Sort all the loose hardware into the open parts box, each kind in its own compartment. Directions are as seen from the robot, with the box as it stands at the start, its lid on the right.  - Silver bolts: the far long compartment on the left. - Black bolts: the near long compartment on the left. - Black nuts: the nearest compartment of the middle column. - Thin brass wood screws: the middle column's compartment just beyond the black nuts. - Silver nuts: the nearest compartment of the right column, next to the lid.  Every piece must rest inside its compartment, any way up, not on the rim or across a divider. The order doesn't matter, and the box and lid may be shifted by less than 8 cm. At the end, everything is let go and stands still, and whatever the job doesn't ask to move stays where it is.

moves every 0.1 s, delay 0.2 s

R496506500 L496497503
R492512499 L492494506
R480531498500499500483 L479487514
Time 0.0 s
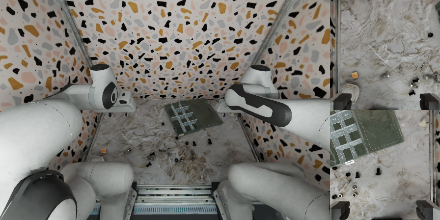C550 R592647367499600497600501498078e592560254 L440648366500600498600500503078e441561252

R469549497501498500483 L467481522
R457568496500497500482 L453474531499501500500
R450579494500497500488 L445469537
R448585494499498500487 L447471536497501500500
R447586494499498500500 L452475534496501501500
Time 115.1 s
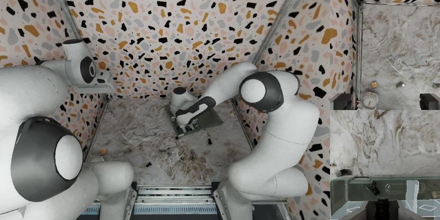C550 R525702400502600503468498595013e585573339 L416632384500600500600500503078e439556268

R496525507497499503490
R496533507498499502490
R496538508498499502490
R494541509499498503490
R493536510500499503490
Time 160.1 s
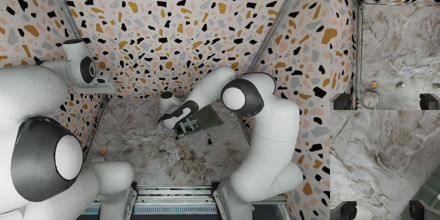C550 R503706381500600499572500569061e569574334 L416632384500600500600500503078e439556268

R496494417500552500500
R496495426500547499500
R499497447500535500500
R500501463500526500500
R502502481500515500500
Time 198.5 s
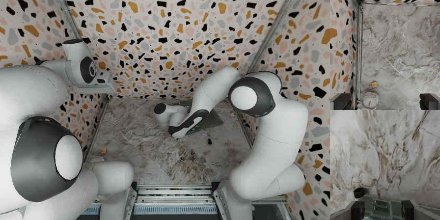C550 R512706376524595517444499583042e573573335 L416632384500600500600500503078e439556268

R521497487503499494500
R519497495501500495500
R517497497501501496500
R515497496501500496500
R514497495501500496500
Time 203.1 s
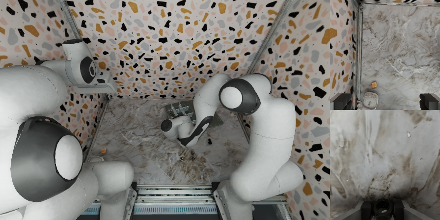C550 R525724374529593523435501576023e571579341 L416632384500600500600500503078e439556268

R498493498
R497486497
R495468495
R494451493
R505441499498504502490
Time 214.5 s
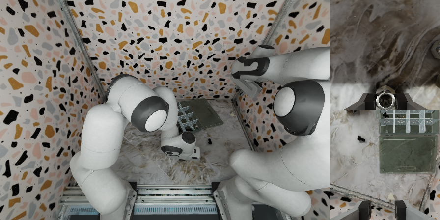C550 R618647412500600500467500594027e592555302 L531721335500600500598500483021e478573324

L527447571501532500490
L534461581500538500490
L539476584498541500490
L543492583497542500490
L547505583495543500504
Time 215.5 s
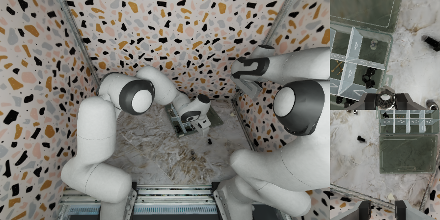C550 R618647412500600500467500594027e592555302 L554700386499600503545503411021e469579338

L515515523497509499500
L509521514498504499500
L506528510498502499500
L505533508
L505537508
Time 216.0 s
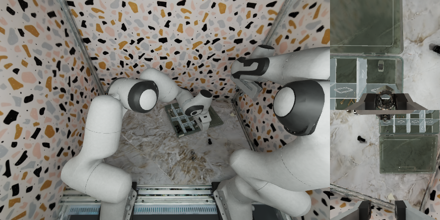C550 R618647412500600500467500594027e592555302 L558704392499600501534501406021e471588346

L505534510
L506529511
L506521511
L506514511
L506510511
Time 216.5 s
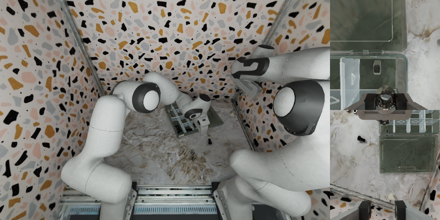C550 R618647412500600500467500594027e592555302 L558712392498600498533499405021e473593348

L506511510
L503511509
L501510505
L500507502
L500504502
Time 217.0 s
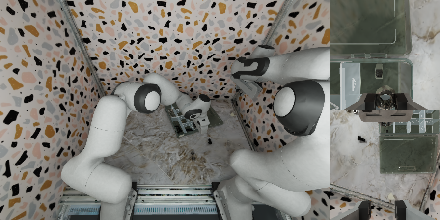C550 R618647412500600500467500594027e592555302 L558714393499600499533499405021e473594349

L500501502
L500501502
L500501502
L500501502
hold
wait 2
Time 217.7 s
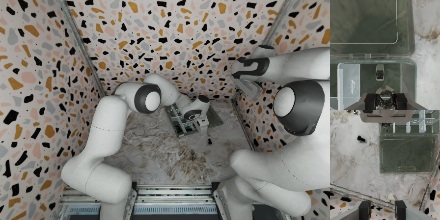C550 R618647412500600500467500594027e592555302 L558715394500600499533500405021e473595349

L500501500500500500514
L500500500500500500506
hold
L501500498500500500495
L501500498
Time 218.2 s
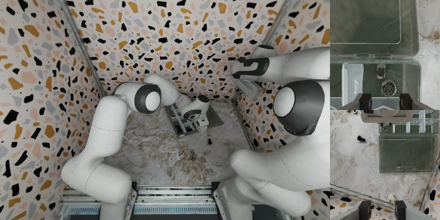C550 R618647412500600500467500594027e592555302 L558715394500600500533500406023e473595350

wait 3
L499494499
L498488499
L498476496500499500500
L497464493500498500500
L493464477499492501500
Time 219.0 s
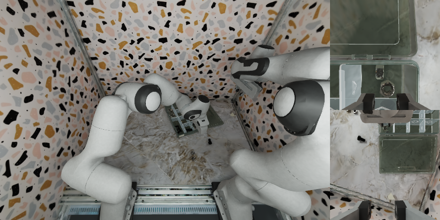C550 R618647412500600500467500594027e592555302 L559714394500600500533500406025e473594349

L487468461498487501500
L480478437497479502509
L476485421498474502509
L474489411498470501511
L472490406499468501506
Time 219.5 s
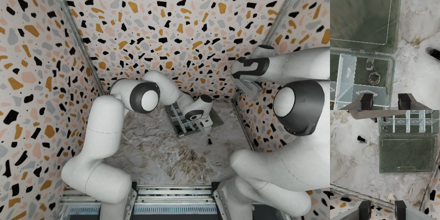C550 R618647412500600500467500594027e592555302 L559707382501600500549500413033e472586342

L471490415500470502500
L471489427501473502500
L474491449501479502500
L477493466501484501500
L482494484501489501500
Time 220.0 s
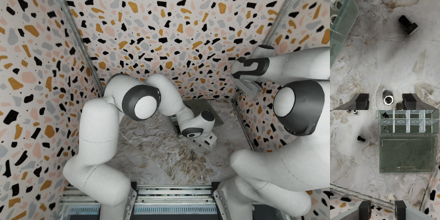C550 R618647412500600500467500594027e592555302 L554706351501600499575499434038e474575331

L485495494500493501500
L488495499500496501500
L490495500
L492496499
L492496498
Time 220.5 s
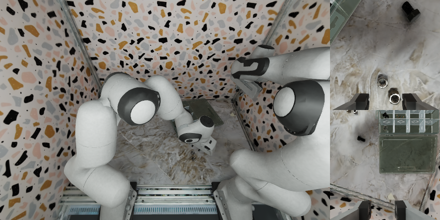C550 R618647412500600500467500594027e592555302 L552706347500600500580500440038e473572326

L493496498
L495496498
L497497499
hold
hold
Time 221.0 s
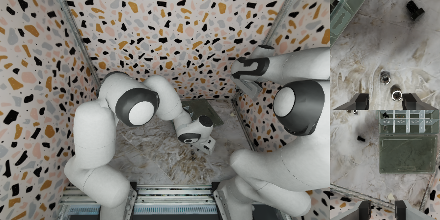C550 R618647412500600500467500594027e592555302 L549705347500600500582500442038e473571325

hold
L501502500
L501502500
L501502500
L501502500
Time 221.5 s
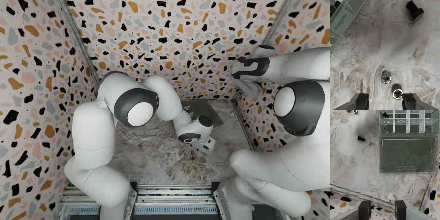C550 R618647412500600500467500594027e592555302 L549704347500600500581500441038e473570324

L501502500
L501502500
L501502500
L501502500
L501502500
L502502500
L502501500
hold
L502500501
L502499501
L502499501
L504506503
L506512504
L507525504500498500500
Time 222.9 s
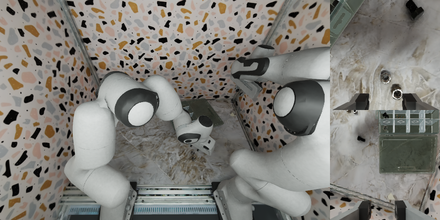C550 R618647412500600500467500594027e592555302 L550705347500600500581500441038e474571325

L507536504
L505542503
L504544502
L504537501
L504529501
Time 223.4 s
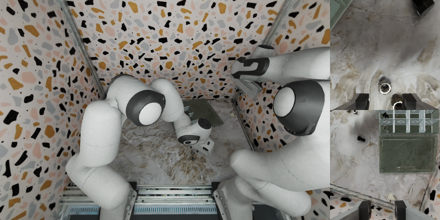C550 R618647412500600500467500594027e592555302 L550717348500600498582499442038e479577329

L503518501
L501510501
L499503500
L498499499
L498498499
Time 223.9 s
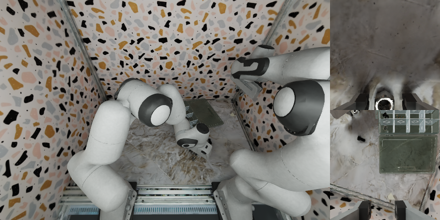C550 R618647412500600500467500594027e592555302 L550724347500600498582499442038e483583332

L498498499
L498498499
L498498499
L498498499
L498498498
L498498498
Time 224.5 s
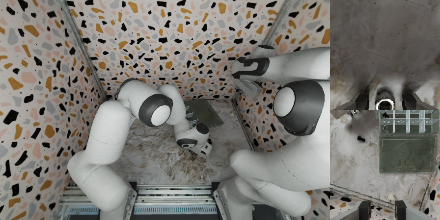C550 R618647412500600500467500594027e592555302 L550724347500600499582499443038e483583332

L498497499
L498497500
L498497501
L499497501
L499497500
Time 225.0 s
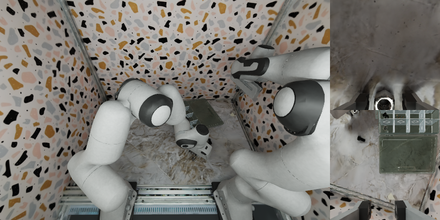C550 R618647412500600500467500594027e592555302 L550724347500600499582500443038e483582332

L499498500
hold
hold
hold
hold
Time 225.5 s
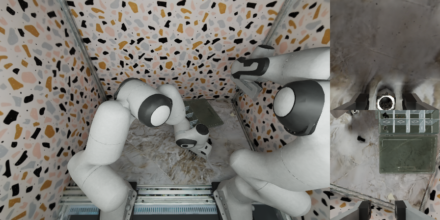C550 R618647412500600500467500594027e592555302 L550723347500600500582500443038e483582332

L500501500500499500475
L501500500500499500475
L501500500500499500489
L500501500500500500492
L500501500500500500492
